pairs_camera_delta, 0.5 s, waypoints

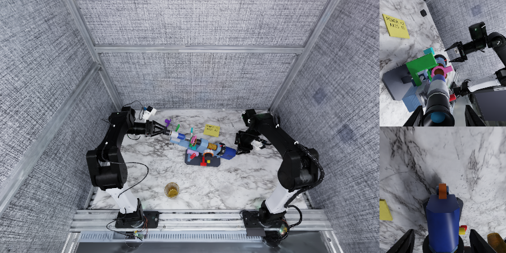R 260 118 859, -25 60 76, -9 77 -64, 61. L -131 17 786, 95 7 31, 32 -24 -92, 48. Camera 878, 0 -63 -78

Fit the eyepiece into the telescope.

R: position x=+0 y=+0 z=+0 rotation rx=+0.5 ry=-0.2 rz=+0.3 | L: position x=+0 y=+4 z=+3 rotation rx=-42.2 ry=-16.3 rz=-11.1 grip=+1
